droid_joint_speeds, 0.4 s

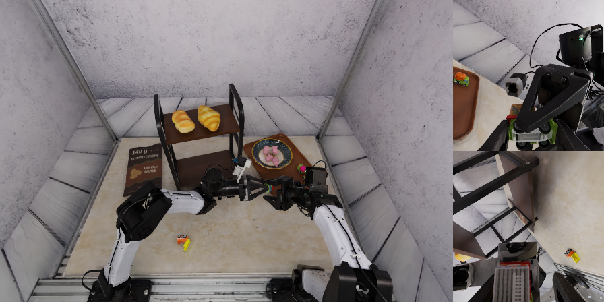R joints -6 65 43 -28 -53 77, 288 -202 198, 48 75 -46, -64 -6 -77, 54. L joints -48 125 73 58 41 -42, 297 -191 210, 1 -100 7, -79 3 61, 46. Camera -130 -59 886, 66 0 -75, -1 -100 -1

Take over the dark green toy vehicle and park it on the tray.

[-0.01, 0.01, 0.01, -0.03, -0.01, -0.03, 0.38, 0.00, 0.00, 0.00, 0.00, 0.00, 0.00, 0.59]
